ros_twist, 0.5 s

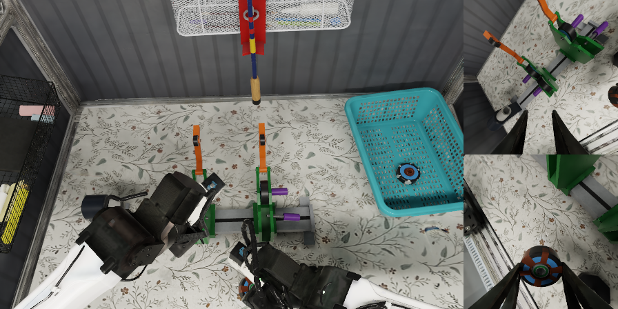R 157 3 110, 19 50 -84, 80 -58 -16, 58. L 266 135 244, 53 -9 -84, -66 -67 -34, 33. Camera -16 -7 924, 53 7 -85, 2 -100 -7

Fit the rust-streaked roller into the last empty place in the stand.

right_twist: {linear: {x: -0.006, y: 0.027, z: 0.172}, angular: {x: 0.93, y: -0.05, z: -0.12}}
right_gripper: {position: 0.054}
left_twist: {linear: {x: -0.110, y: -0.086, z: 0.079}, angular: {x: -0.79, y: 0.92, z: 0.58}}
left_gripper: {position: 0.039}
